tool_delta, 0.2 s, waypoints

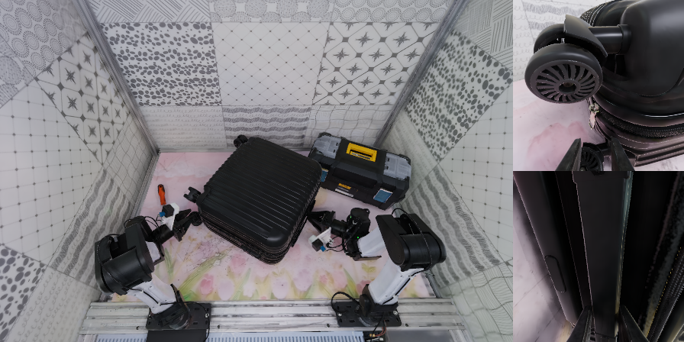R 213 819 426, -80 25 55, -20 -97 15, 23. L -248 786 418, 68 13 72, 73 -1 -68, 24. Camera 895, 0 78 62, 100 0 0

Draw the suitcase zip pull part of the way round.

R497502506501499500477 L499498513484501499501
